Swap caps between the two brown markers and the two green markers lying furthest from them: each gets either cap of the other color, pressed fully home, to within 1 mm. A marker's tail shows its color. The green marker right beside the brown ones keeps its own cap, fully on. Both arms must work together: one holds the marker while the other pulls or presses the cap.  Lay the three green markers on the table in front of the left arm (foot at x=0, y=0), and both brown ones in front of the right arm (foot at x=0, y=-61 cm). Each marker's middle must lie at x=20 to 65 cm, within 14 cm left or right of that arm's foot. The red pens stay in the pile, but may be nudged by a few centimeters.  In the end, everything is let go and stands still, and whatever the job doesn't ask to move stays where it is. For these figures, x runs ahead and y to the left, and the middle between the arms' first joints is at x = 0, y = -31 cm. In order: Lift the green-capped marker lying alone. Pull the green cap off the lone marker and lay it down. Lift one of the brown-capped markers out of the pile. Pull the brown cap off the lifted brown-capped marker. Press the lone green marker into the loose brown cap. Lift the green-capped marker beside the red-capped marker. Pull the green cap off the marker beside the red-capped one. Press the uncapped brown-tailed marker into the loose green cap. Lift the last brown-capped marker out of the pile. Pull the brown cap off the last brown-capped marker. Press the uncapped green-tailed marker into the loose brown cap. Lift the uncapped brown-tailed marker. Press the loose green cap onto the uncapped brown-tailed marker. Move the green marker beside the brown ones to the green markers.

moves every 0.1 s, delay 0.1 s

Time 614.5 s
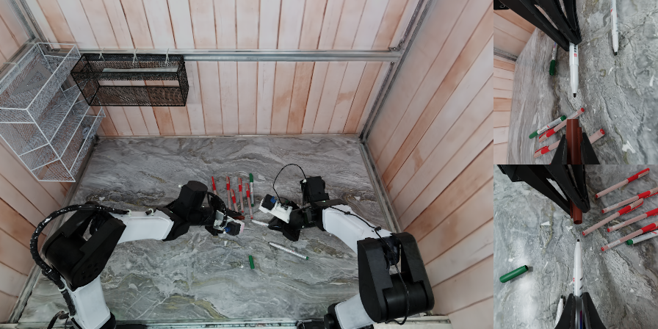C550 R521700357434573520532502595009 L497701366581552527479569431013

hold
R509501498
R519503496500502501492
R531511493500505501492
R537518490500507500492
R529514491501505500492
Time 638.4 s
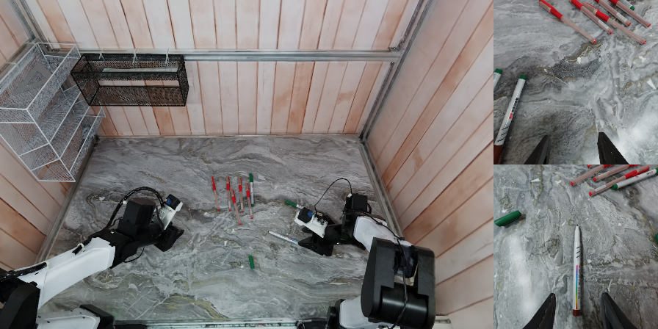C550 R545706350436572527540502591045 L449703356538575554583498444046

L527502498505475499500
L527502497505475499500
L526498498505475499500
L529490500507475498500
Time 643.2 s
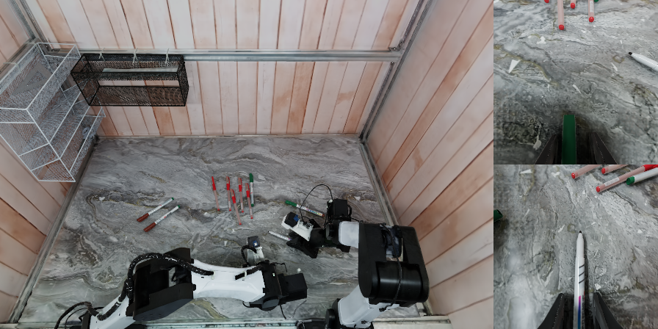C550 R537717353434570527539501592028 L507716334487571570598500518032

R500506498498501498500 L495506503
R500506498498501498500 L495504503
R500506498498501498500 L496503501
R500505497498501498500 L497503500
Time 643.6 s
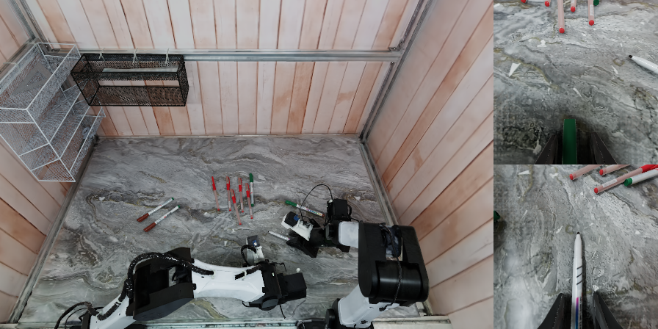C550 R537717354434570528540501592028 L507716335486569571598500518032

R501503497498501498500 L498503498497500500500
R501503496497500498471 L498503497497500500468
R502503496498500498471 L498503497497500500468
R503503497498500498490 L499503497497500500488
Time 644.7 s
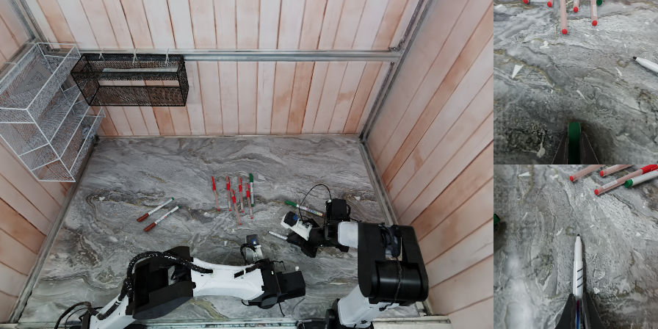C550 R536717354434570528540501592009 L506716335485571569598503519011

R502502498 L501448504503506499490
R502502498 L500442510507511499490
R502502498 L497449515510517501490
R501502498 L496460519512520503490
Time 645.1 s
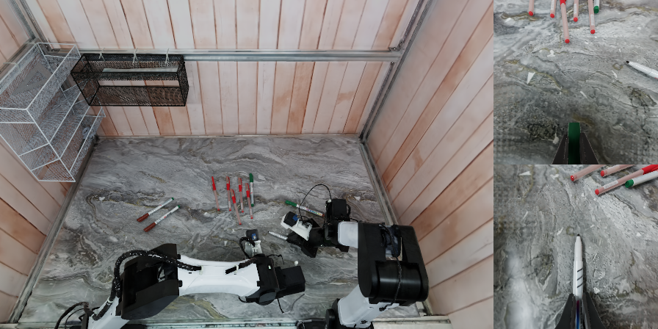C550 R536717354434570528539500592009 L504708334487573567599506513011

R501501498 L498471522515523504490
R501501499 L502473524517524503490
R501501499 L507470525518524501490
R501501499 L511466526519524499490
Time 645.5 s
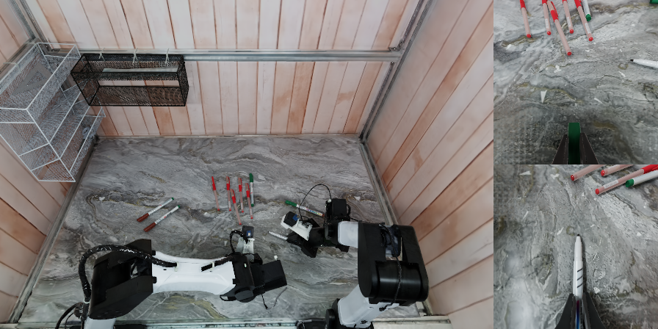C550 R537717353434570527539501592009 L497707337496570571598515490011

R501502499 L512464526519524498490
R500501499 L511465526519524498490
L512465525518524498490
L514465524517525497490
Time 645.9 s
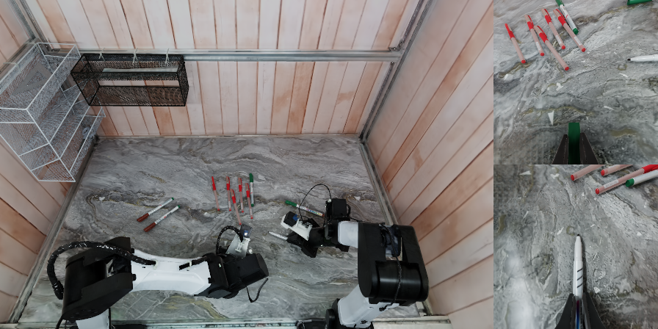C550 R537717353434570527539501592009 L494707343510565576592524468011

R501501499 L515466522517525497490
L515466522517525496490
L516467521517525495490
L516467521517526495490
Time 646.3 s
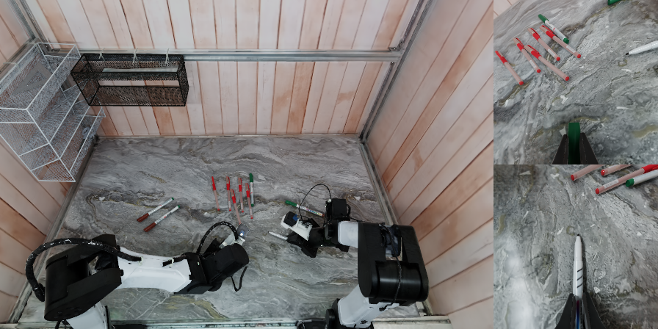C550 R537717353434570527539501592009 L491708347524562575579532448011

L516465521517526494490
L516463521517526494490
L516461520518526494490
L515461520518527494490
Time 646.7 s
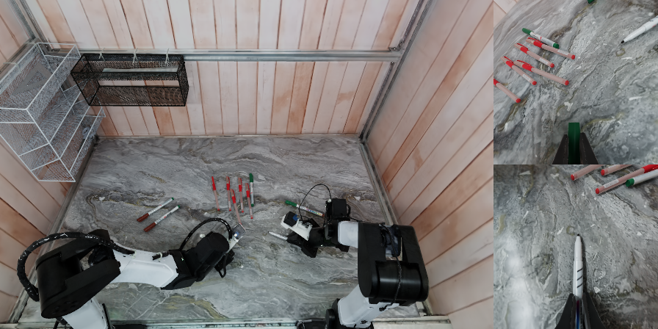C550 R537717353434570527539501592009 L488710352539560570562539432011

L515460519518527494490
L514459519519527494490
R500492499 L514458519519527494490
R500483499 L513458518519528495490
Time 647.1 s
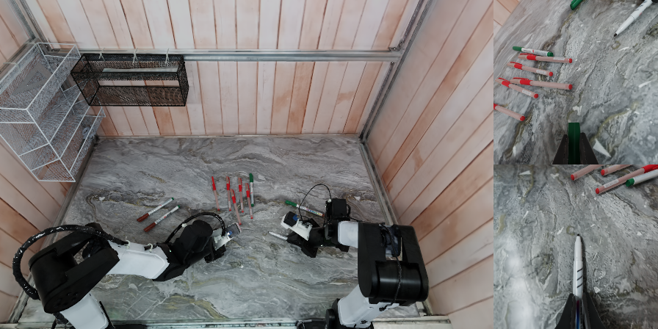C550 R537717353435571527539501592009 L486710357554559560540545420011

R500474500 L512459518519528495490
R499465503 L512460517520528496490
R490455509504498503492 L512460518520529496490
R479445516507496506492 L513460519520529497490
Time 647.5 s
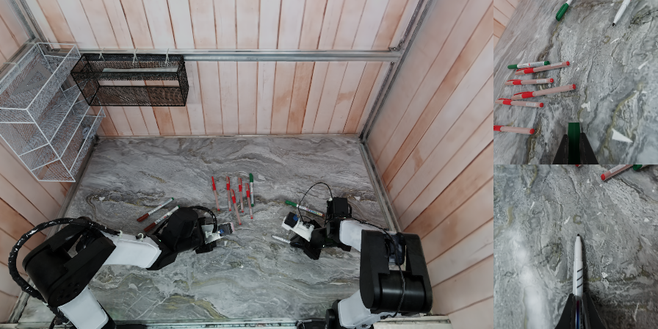C550 R539715348441578520542507591009 L483708360567556549519550416011

R463447523510494508492 L512464519519527498490
R451454526511492510492 L511471515517526499490
R452464525510493511492 L511478511514522500490
R455466527510494512492 L511481510513522500490
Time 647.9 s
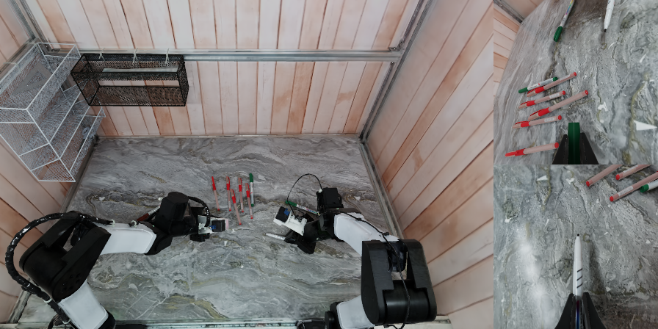C550 R532708349442580516536507593009 L482704364575553539502558419011

R457467529511495512492 L512480511514523501490
R464467529512496513492 L519481509513521500490
R471467528513497513492 L525483505512518500490
R478467526513498513492 L526485501510514499490
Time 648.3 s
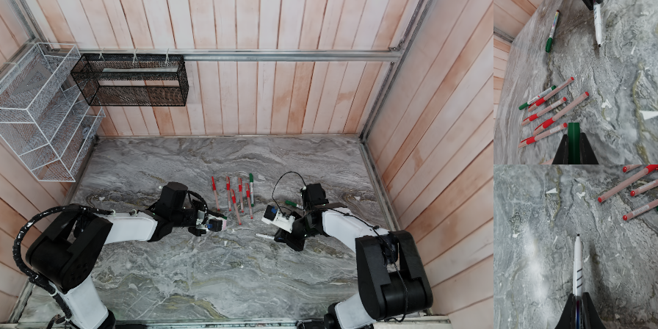C550 R526708350443581512533509594009 L484704367580554528484563424011

R479467525513497513492 L526486500508509498490
R478467525513497514492 L525484501507506497490
R478467524514497514492 L524483504507503496490
R479470521512496514492 L522482507507502495490
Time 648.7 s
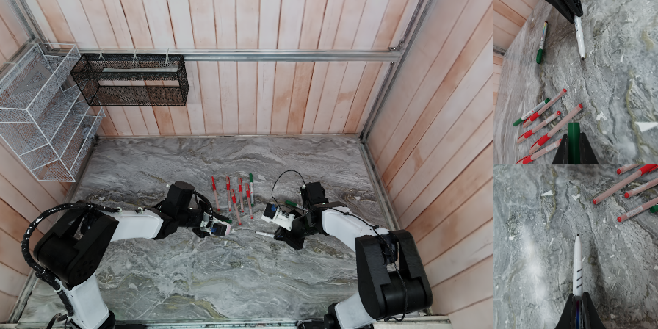C550 R525707352443581515534507594009 L488705364581555521476563426011

R481475514509496513492 L521481509507501495490
R485479509507496511492 L521480510508500495490
R488485504505497509492 L522478511508499495490
R492490500503497506492 L519478513509499495490
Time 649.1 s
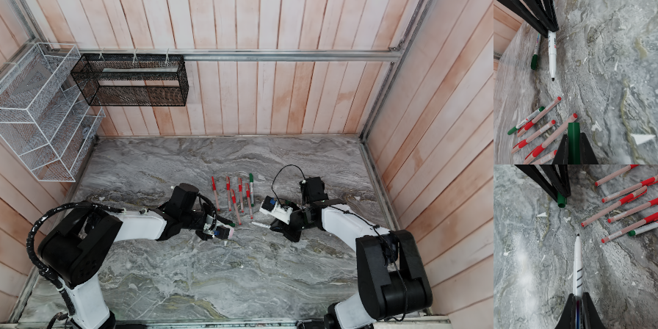C550 R522702357437575520532502595009 L491706361581556518474563427011

R495494498501498504492 L516478515508498495490
R498499497 L514478517508498494490
R500501497 L514477517508498494490
R501502498 L514478516508498494490
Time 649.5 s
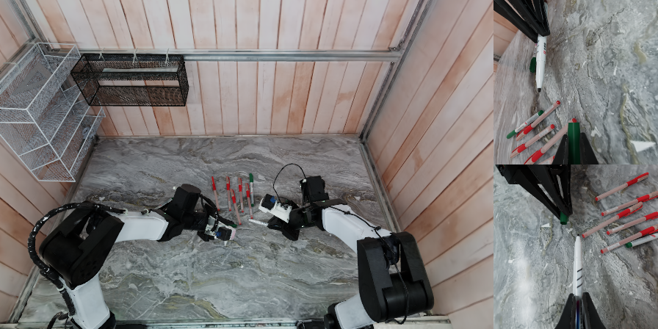C550 R520700357433572520531501595009 L491706361581556518473562427011

R501502498 L514477516509498494490
R501502498 L512479514508498495490
R501502498 L508486509506499497490
R501502498 L503493505503499498490
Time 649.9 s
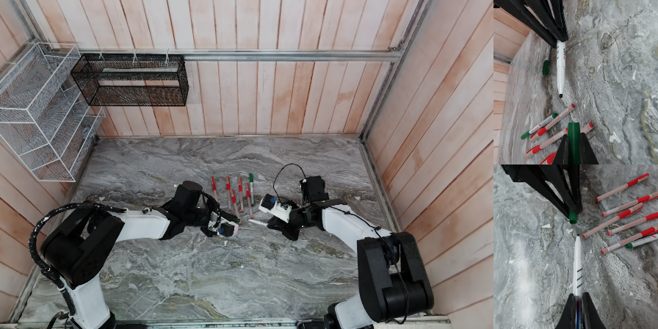C550 R520700357433571520531502595009 L494702364583552522477567430011

R501502498 L501497502
R501502499
R501502499
R501502499
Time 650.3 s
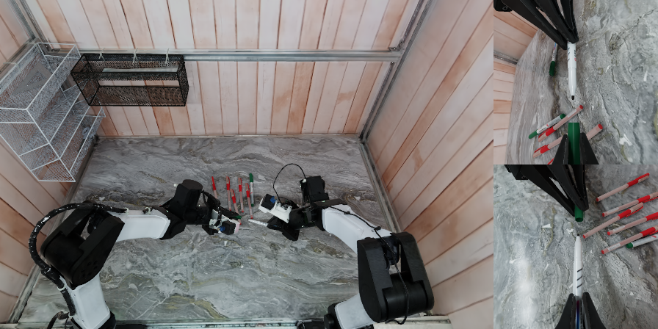C550 R520700357433572520530502595009 L495701366583550524478569431011

R501502499 L499501498
R501502500 L499501498
R501502500
R501502500
R501502500 L499501498
R501502500
hold
R501502500 L503501497
L506500496
L507500496500499499490
L507500497
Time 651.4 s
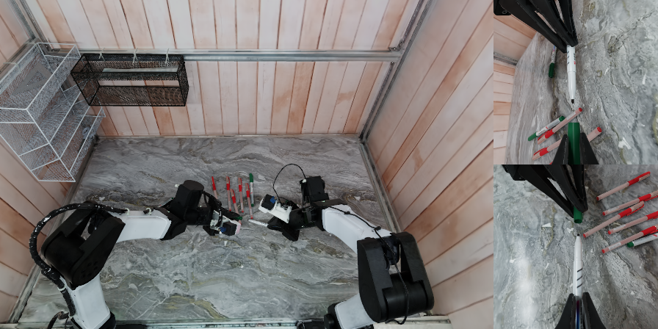C550 R520700357433572520531502595009 L496701365584550523478569431011

L507499499
L507500499
L504501500
L502501501
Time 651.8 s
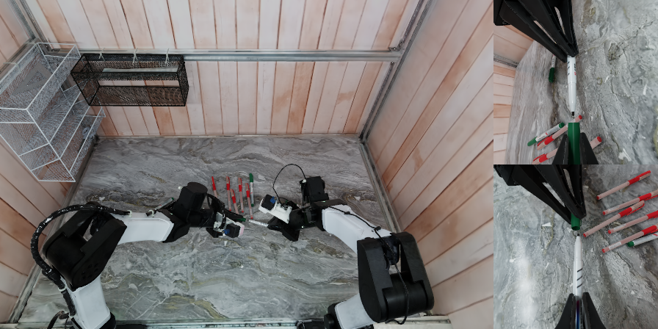C550 R520700357434572520531502595009 L499700363584549524478569431011

L500501503
L500501502
L500501502
L500501502
L500501502
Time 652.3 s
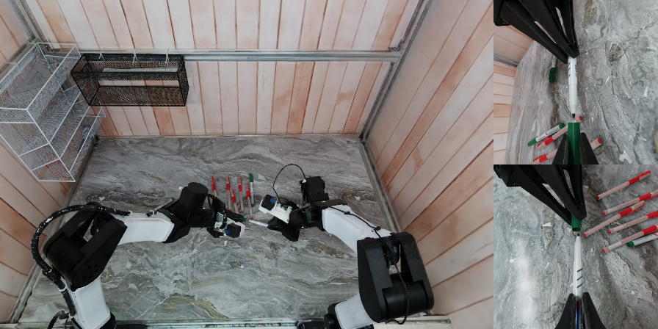C550 R520700357434572520531502595009 L499700363584549524479570431011

hold
L500502501
L500502500
hold
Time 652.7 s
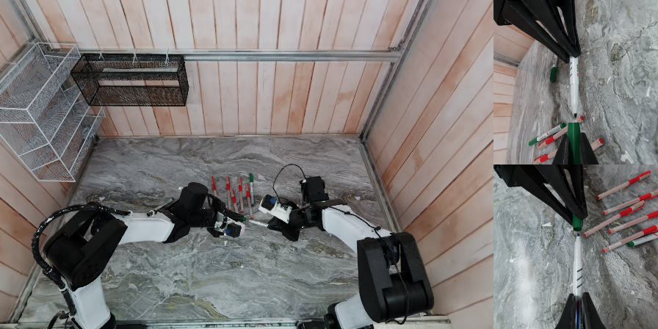C550 R520700357434572520531502595009 L499700364584549525480570431011

hold
hold
R500500500500500500507 L502501500500500499507
L504503500500500498500
L503503500
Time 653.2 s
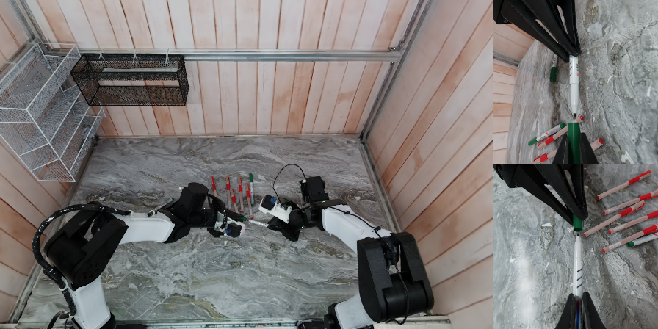C550 R520700357434572520531502595009 L499700364584549525480570431011

L502501499
hold
L501499498
L502499497
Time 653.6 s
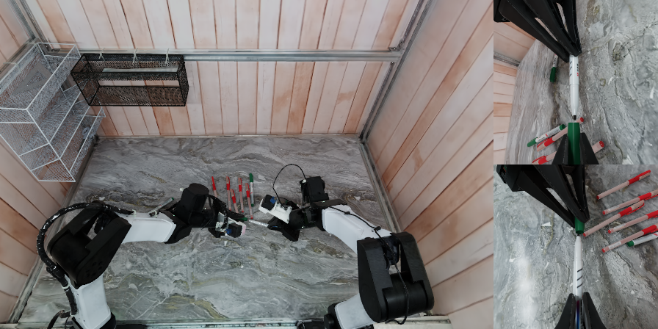C550 R520700357434572520531502595009 L500701364584548525481570431011

L503499497
L505499497
L506499497
L508499497
L509499497
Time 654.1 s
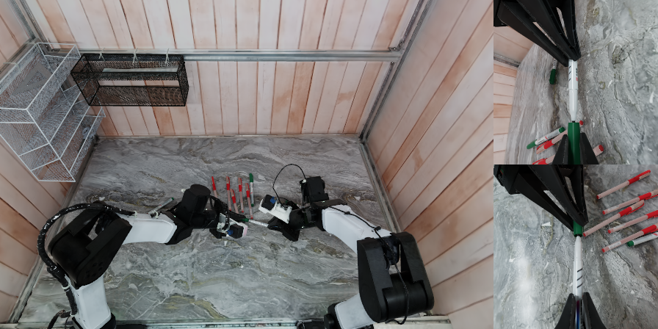C550 R520700357434572520531502595009 L501701363584548525481570431011

L511499497
L511499497
L512498498
R500499501 L512498498
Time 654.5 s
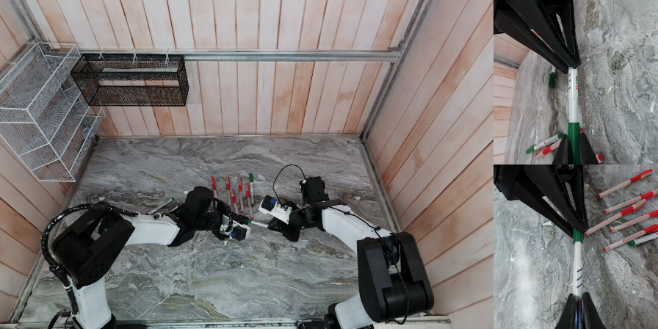C550 R520701356434572519530502595009 L504701362585547525481570432011

R500499502 L513498499
R500499502 L513498499
R500499502 L514498499
R500499502 L510499500
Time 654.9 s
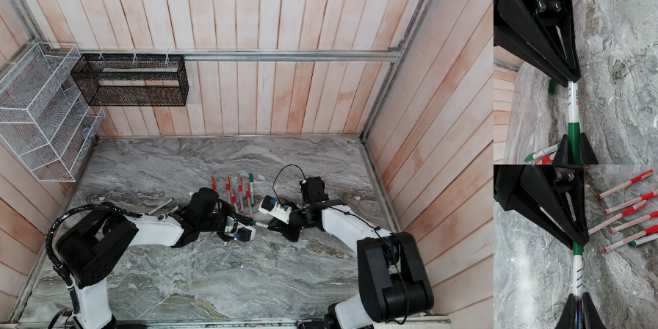C550 R520701356434572519530502595009 L507701361585547524481570432011

R500499502 L509499500
R500498502 L512498499
R500498501 L514498498
R499498501 L513497497
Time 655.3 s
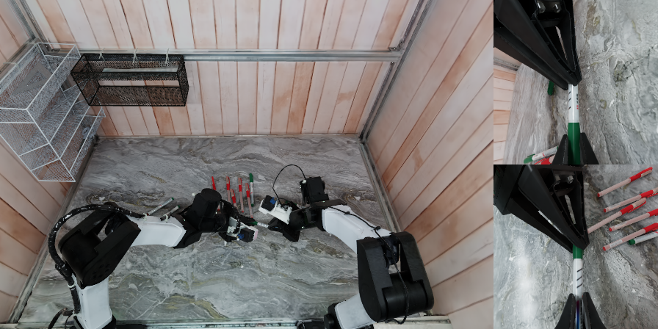C550 R521701357435573520531502595009 L508702361584548526481570431011

R497497500 L512496497
R496496500 L511495496
R496496500 L511495496
R496496500 L510495496
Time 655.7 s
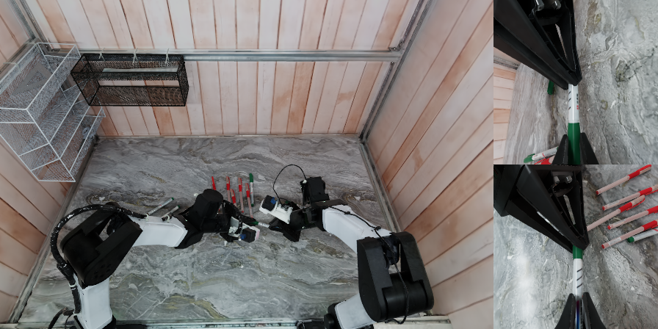C550 R521701357435574520531502595009 L509702361583548527481570431011

R496496500 L510495496
R496496500 L509495496
R496496500 L509494496500503498500
R496496500 L507495497
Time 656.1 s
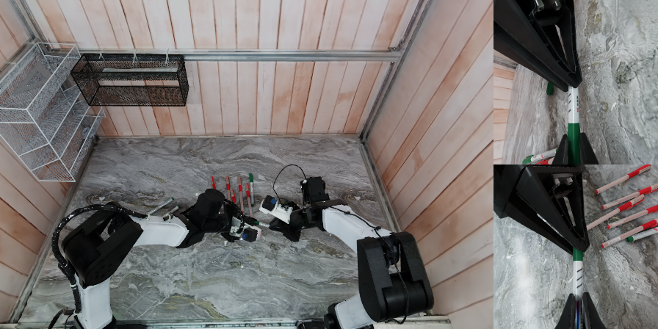C550 R522701357436574520532502595009 L510702361583549527481569431011

R495496499 L506494496500503498500
R495496499 L506494496500503498500
R495496499 L505494496501503498500
R495496499 L505494496501503498500
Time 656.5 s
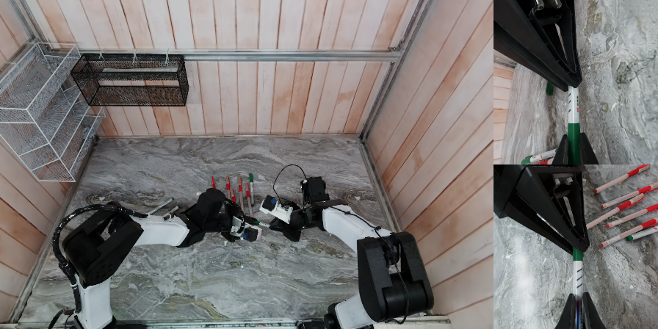C550 R522701357436574521532501595009 L510702361582550527481569430011

R495496499 L505494496501503498500
R495496499 L505494496501503498500
R495496499 L505494496501503498500
R495496499 L505494496501503498500
R495496499 L505494496501503498500
R495496499500499502490 L497495499501502498490
R495496499 L489495503501502498490
R495496499 L484495504501502498490
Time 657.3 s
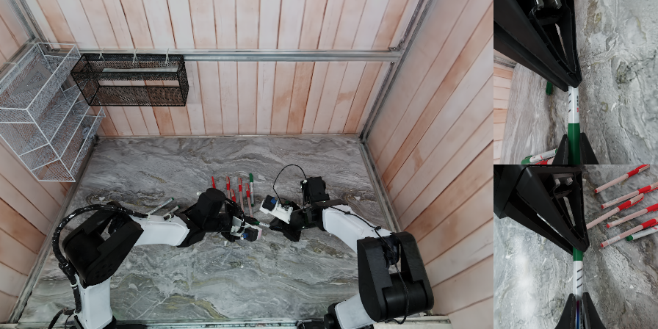C550 R522701357436574521532502595009 L510702361582550526481569430011

R496496499 L479495505501502498490
R497497499 L480496504
R498497499501498502492 L482496503
R499497500502498501492 L484496502
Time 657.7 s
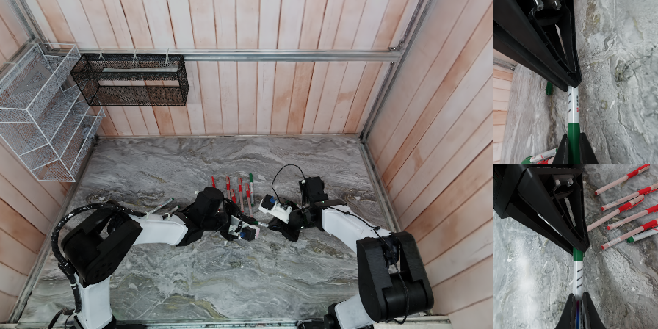C550 R521701357435573521533503594009 L509702362583549525480569430011

R500498499 L484496502
R500498499 L484497503501500499526
L487498502501500499526
R505502501 L491500504501499500519
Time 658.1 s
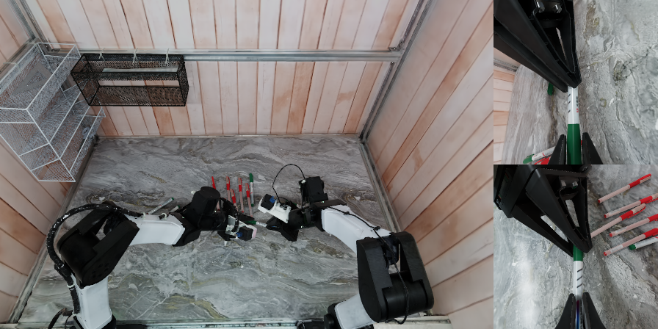C550 R518699356429568518528503596009 L506701361585548523480569430035

R511507503500504494492 L495500504
R512509504499505493492 L498498504
R512509504498505493492 L498498503
R523510502498505493492 L487491507
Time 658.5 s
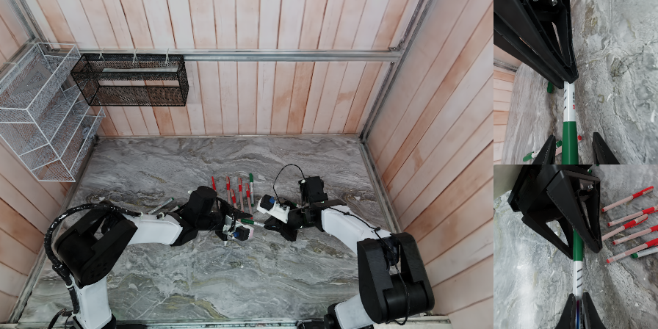C550 R517698356429568518527502596009 L506701361585547523480569431035

R534509499498505494492 L476483510
R531508499499504495492 L476484509
R532509502499503496492 L471492504496497501500
R533512506499502497492 L466505499492496501500
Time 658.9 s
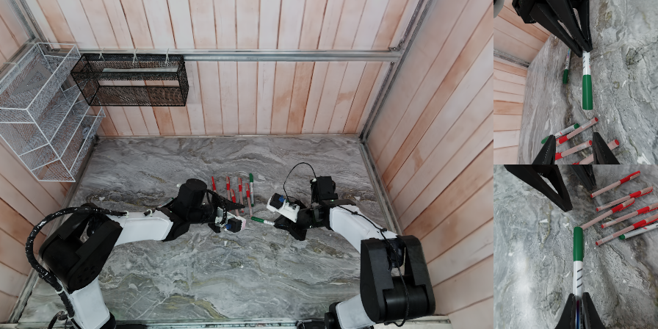C550 R526699357433570522532501595009 L498692367585544529485573434035

R536513510498503498492 L462513496490495502500
R536515515497503499492 L461513497489492500500
R533516515497502500492 L465510496489490498500
R531516515497501501492 L469510494489489497500
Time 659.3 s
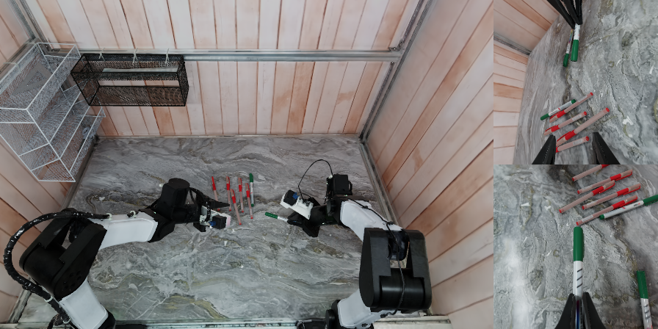C550 R539702364436572527538499593009 L485695366582546533491568427035

R530519514497501501492 L467510497488487496500
R528523514497501501492 L464509499488485495500
R520521508496501501492 L470508501490487495500
R510526502496500502492 L469504500490486495500
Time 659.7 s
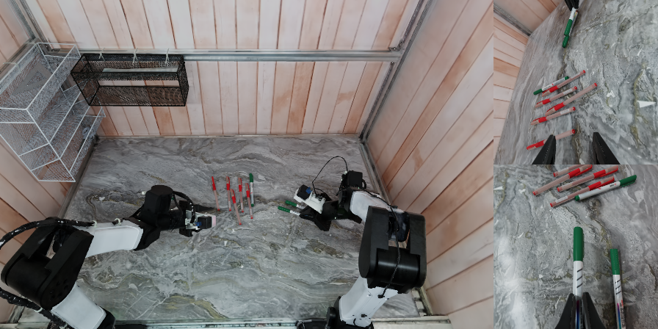C550 R548706370437572529541499591009 L474698366579548539502562421035

R503530498497499502492 L467501501490485495500
R500529496497499502492 L471500500491487495500
R499527494497500502492 L468500500489486495500
R498525492497500502492 L465503498487485495500
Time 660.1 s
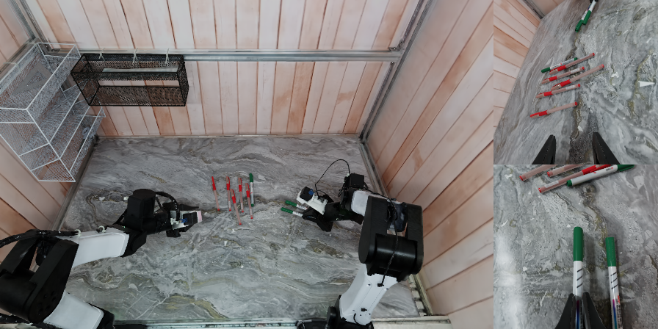C550 R551711372437572529540498591009 L464696366575546548516557420035

R497522491496500502492 L469505497487488496500
R497519491495500502492 L468506495486487496500
R497515490495500502492 L466508494484487496500
R498513489495501502492 L470511492485488496500
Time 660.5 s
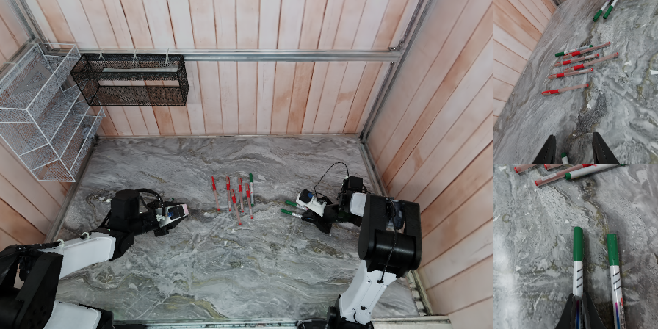C550 R551714372437572530540497591009 L453694368569546556531552420035

R498513488494501502492 L468511492484487496500
R497513487494500502492 L466512491483487495500
R497511490494500502492 L471511492484489495500
R498507493496500502518 L469510492484487495500
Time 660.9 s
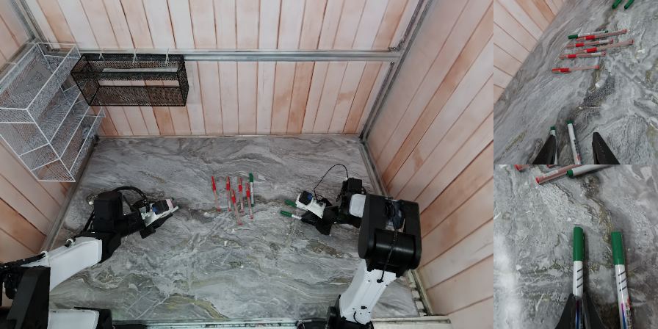C550 R550716371436571529540499592009 L438692368560548564547544423035

R500505494496501500518 L468511491483487494500
R501504495497501499514 L473510492485489494500
R501501498 L469508493485488494500
R502500500 L468505493484487493500
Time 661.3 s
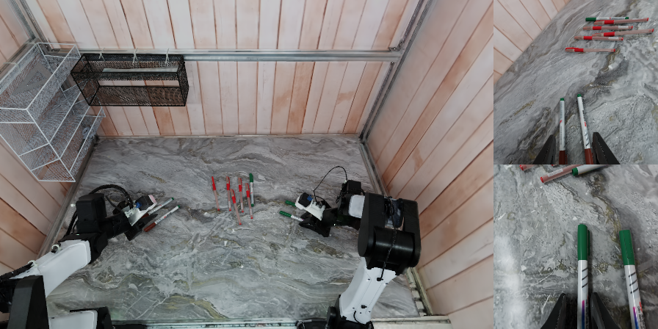C550 R549717370435571527540501592025 L429693367553552567558536426035

R502500500 L474503495486489494500
R502490500 L471499497487488493500
R502481500 L469500496487487493500
R502479500 L472501496488489493500
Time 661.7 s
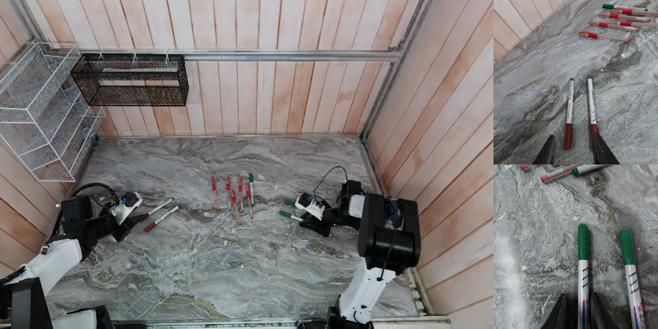C550 R549717369435571527540502592025 L418693366546556569569527432035

R498466506502503499521 L474500497488489493500
R494456510503505499521 L475500496488490493500
R492449512504506499511 L473500497488489493500
R483459516503511499500 L467502496486487492500
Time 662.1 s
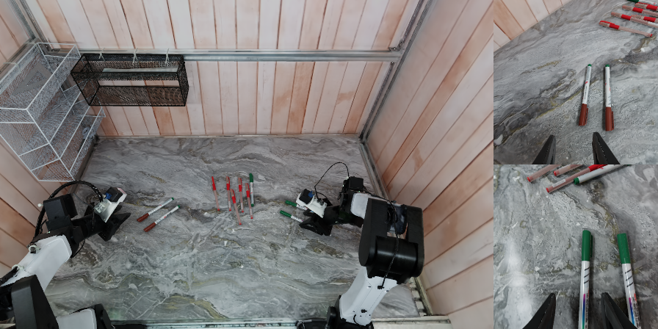C550 R549708369437572528543503590045 L406691366537560571579520443035

R476473518502517500500 L465504496484485491500
R479486516501516500500 L473506496486488491500
R480491520502520500500 L472506495486487491500
R480491526504523500500 L468507494485486491500
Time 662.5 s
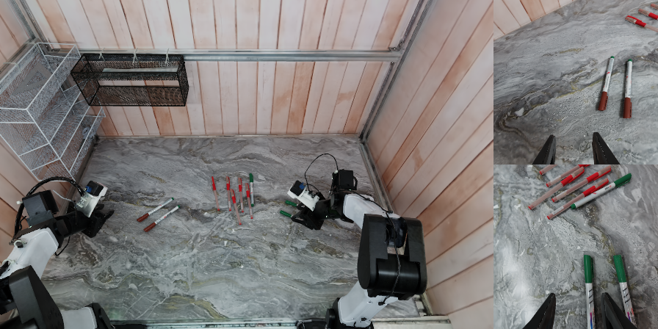C550 R542704370440574532552506585045 L396690366530563571587513452035

R483488525506520500500 L472507495486488492500
R481485529508522500500 L475507496487489493500
R480484533509526500500 L480509495487490493500
R473485534509528500500 L486509495489492494500
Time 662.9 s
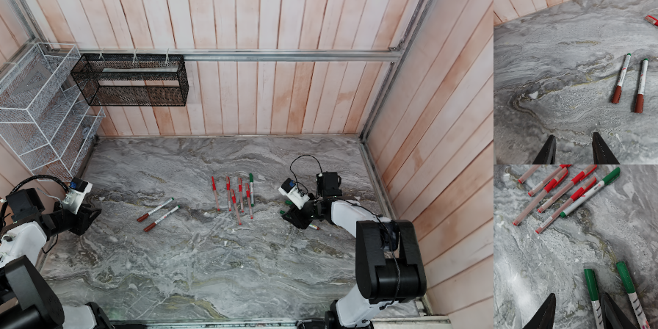C550 R535706372449576539567506574045 L386689366525567570592506462035

R472485535509530500500 L491509496491494495500
R474486538510532501500 L498509496492497496500
R475490539510534501500 L499509497493498497500
R474492540509534502500 L498508498493498497500
